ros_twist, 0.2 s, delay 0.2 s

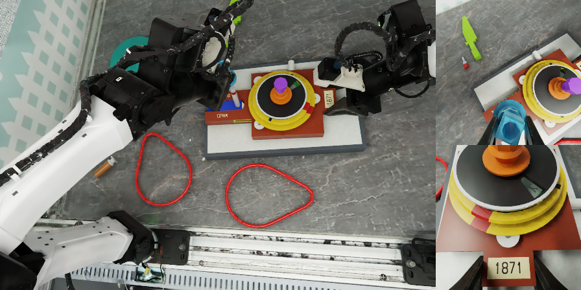R 318 -85 51, -3 71 -70, 100 3 -1, 50. L 316 126 174, 58 -29 -77, -48 -88 -4, 25. Camera -1 3 712, 31 21 -93, 7 -98 -20

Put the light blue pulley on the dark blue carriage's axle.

right_twist: {linear: {x: 0.000, y: 0.000, z: 0.000}, angular: {x: 0.00, y: 0.00, z: 0.00}}
right_gripper: {position: 0.009}
left_twist: {linear: {x: -0.001, y: 0.000, z: -0.004}, angular: {x: 0.00, y: 0.00, z: 0.00}}
left_gripper: {position: 0.000}
